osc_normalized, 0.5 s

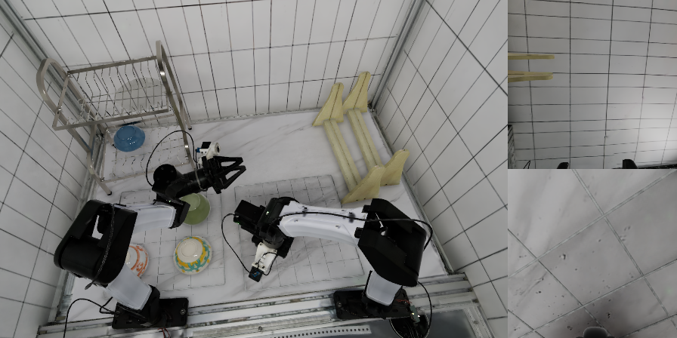R 160 -39 45, 5 -1 -100, 50 87 2, 14. L 319 41 248, 25 -96 15, 2 16 99, 30. Camera -100 0 864, 55 0 -83, -4 -100 -3

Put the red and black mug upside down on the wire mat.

[0.010, 0.000, 0.008, 0.000, -0.015, -0.003, 0.43, -0.004, 0.095, -0.137, 0.282, -0.005, 0.110, 0.35]
